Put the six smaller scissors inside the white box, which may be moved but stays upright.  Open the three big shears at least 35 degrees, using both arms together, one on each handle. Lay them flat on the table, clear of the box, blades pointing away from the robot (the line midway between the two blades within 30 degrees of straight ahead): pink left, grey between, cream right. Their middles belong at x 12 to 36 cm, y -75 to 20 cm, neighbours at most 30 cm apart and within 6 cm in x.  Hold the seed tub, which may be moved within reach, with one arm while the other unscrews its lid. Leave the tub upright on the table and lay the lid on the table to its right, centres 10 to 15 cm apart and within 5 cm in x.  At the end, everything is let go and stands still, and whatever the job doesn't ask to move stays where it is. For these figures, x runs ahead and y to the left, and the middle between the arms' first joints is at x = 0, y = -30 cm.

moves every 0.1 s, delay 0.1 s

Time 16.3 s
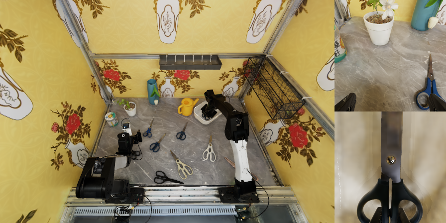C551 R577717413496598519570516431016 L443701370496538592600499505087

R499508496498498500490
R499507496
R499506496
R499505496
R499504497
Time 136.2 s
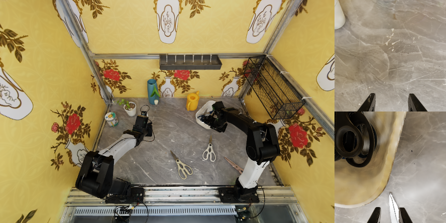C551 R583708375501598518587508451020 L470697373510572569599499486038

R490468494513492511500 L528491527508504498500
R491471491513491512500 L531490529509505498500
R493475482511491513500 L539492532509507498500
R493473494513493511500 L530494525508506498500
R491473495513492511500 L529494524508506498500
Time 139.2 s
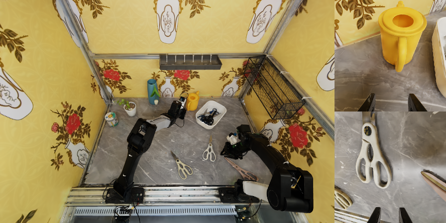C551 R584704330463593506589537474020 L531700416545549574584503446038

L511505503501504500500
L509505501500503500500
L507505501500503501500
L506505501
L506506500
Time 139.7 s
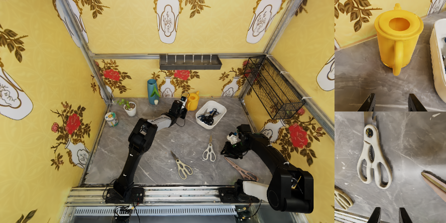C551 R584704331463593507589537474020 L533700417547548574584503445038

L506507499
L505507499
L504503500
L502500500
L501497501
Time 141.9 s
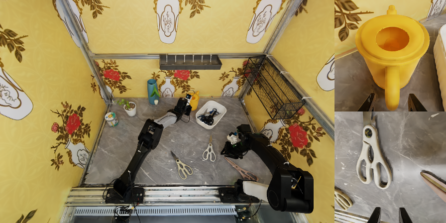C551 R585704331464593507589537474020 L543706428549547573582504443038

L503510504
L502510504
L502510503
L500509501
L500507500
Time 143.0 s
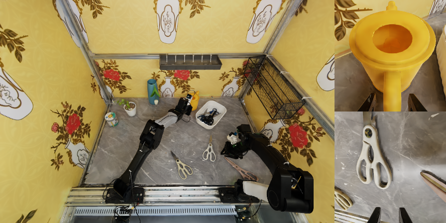C551 R585704331464593507589537474020 L545708430548548573582504443038

hold
hold
hold
hold
hold
L500499500500500499462
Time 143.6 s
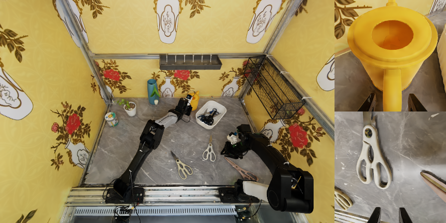C551 R585704331464593507589537474020 L544709430548549573582504443038

L500499500500500499462
L500499500500500499484
L500500500500500500488
L500500500500500500488
L500499500500500500488
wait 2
L499495500
L499490500
L494490498500505500490
L490489495500509500490
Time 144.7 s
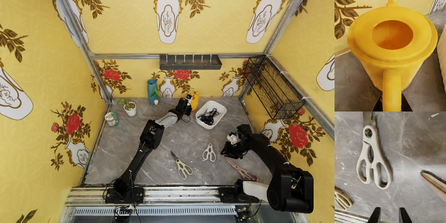C551 R585704331464593507589537474020 L545709430548549572582504443014

L485490491500515500490
L478489489500518500490
L475489489500520500490
L475489488500521500490
L476489487500522500490
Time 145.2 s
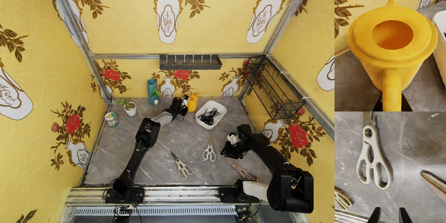C551 R585704331464593507589537474020 L539709428561548563571503429014

L478489486500521500490
L485489486500516501490
L487489485500515501490
L488489485499514501490
L489488485499513501490
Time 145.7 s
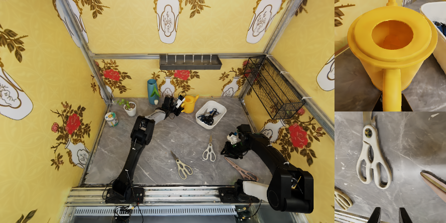C551 R585704331464593507589537474020 L533709427572548550556503417014

L488489487499511500490
L489489488499510501490
L490491489499508501490
L492494490499506501490
L493495492498504501490
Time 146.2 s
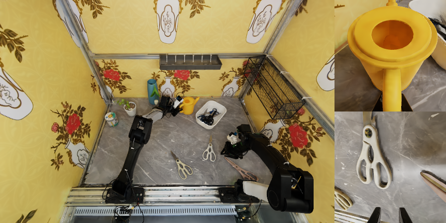C551 R585704331464593507589537474020 L530709425578547542546503411014

L494497492498503501490
L495497493497502500490
L495497493497502500490
L495497493497501500490
L495497493
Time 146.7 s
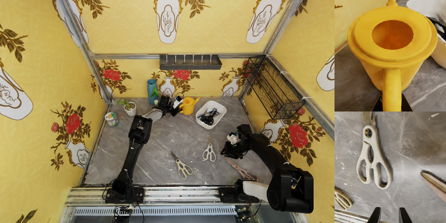C551 R585704331464593507589537474020 L530709424579547541544504410014

L495497494
L495497494
L495497494
L496497495
L498497497
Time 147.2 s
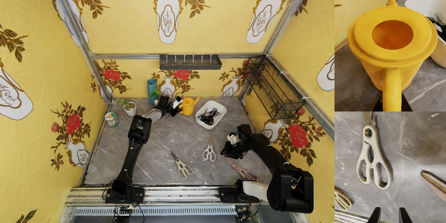C551 R585704331464593507589537474020 L529709423579547539543502410014

L499497499
L500498500
L500498500
L500498501
hold
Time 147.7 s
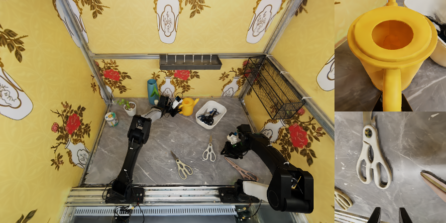C551 R585704331464593507589537474020 L528709423579548538543501410014

L500498501
L500498501
hold
L500498501
hold
R494514500 L500498501501500500524
R488528501 L500498501501500500524
R488530500 L501498501501500500519
R489533501 L495493499
R490532506 L489489496
R492529506 L482484492
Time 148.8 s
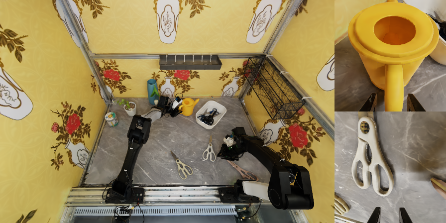C551 R581711330463593505589537474020 L528710421578550538544499410036

R494523505 L479477491503499500500
R497516505 L480473486503496502500
R498514504 L485474483502494504500
R499514500 L489479483501493505500
R500513497 L494488492502494504500
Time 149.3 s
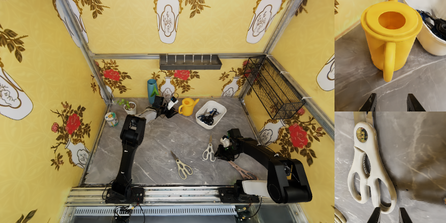C551 R578717333463593508589538474020 L518703415575553540548499412036

R500511497 L494495494500493504500
R500511496 L495501494498493505500
R499511496 L496501492498493505500
R499512495 L498496493499494504500
R500512495 L499493493500495503500
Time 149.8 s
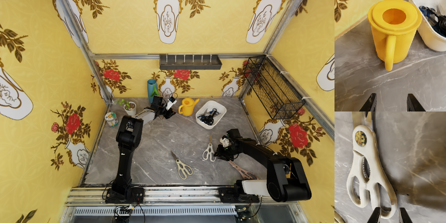C551 R578718333463592508589538474020 L514701411569557544554501416036

R500512494 L499494494500495503500
R500511494 L499496494499495503500
R500512495 L501498496499496502500
R500512495 L503500498500497501500
R500512495 L503500499
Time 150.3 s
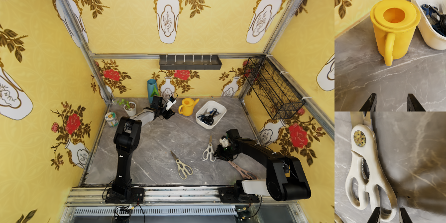C551 R578719333463592508589538474020 L512698409565559547557501418036

R500511494 L504501500
R500510495 L505498501
R501509494 L505497502
R501509494 L505497502
R501509494 L503496502
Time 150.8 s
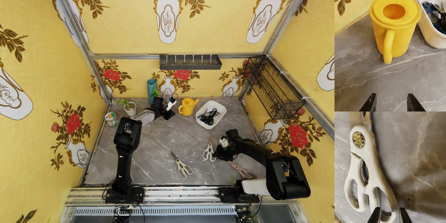C551 R577719333463592508589538474020 L513700408564561547558501419036

R501508495 L501497503
R500505497 L500497503
L500498502
hold
hold
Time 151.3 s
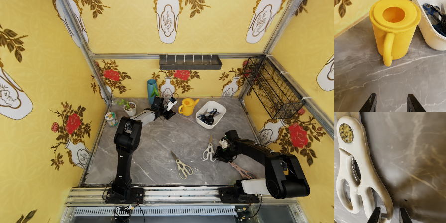C551 R578721332464593507589537473020 L513699409564560548559502419036

hold
hold
R500501500500500500480
R500501500500500500480
R500501500500500500492
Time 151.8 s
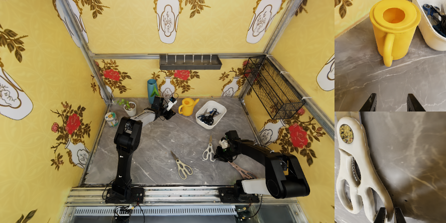C551 R578721332464593507589537473009 L513699409564560548559502419036

R500501500500500500492
R500501500500500500492
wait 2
R500491499
R500483499
R500467499
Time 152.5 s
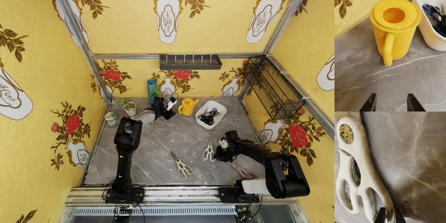C551 R578721332464593507589537473009 L513699409564560548559502419036

R500451502
R499456505
R499471503
R499487496
R499492496
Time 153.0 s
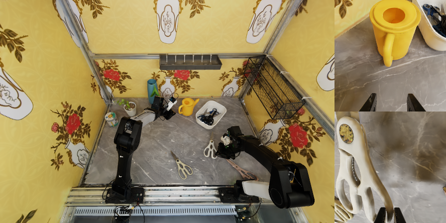C551 R578711332464593507589536473009 L513699409564560548559502419036

R499491501
R499491503
R499491504
R498491505
R499493505
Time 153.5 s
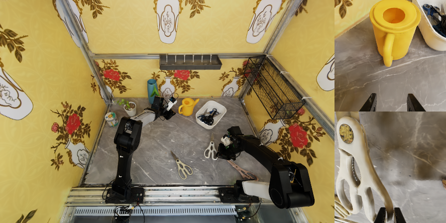C551 R578710331464593505589535472009 L513699409564560548559502419036

R499496503
hold
hold
hold
R485500497500499501492 L494500486495498501484
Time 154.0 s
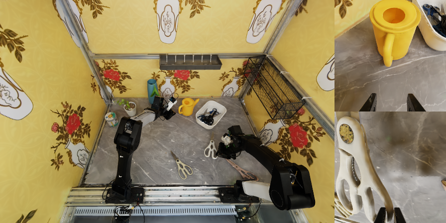C551 R578709332464593507589536473009 L513699409564560548559502419036

R472501494500497501492 L487501472491495501484
R467501493500497501492 L484502465489494501490
R466502493500499500492 L480505460487492501500
R466504494500501499492 L480509460486491502500
R463504494501500499492 L477515455483490502500
